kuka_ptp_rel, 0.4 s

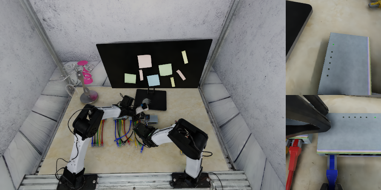R joints 51 104 43 5 35 41, 313 -75 25, 74 -1 -67, -2 -100 -1, 6. L joints -32 129 83 -3 38 36, 402 -60 38, 11 -79 -60, -99 -14 0, 14. Camera -146 -47 877, 67 -1 -74, -1 -100 -1

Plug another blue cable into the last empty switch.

R: PTP_REL {A1 0.04, A2 0.05, A3 0.04, A4 -0.01, A5 0.03, A6 0.04}
R: GRIP(0.0)
L: PTP_REL {A1 0.02, A2 0.02, A3 0.13, A4 -0.18, A5 0.39, A6 0.43}
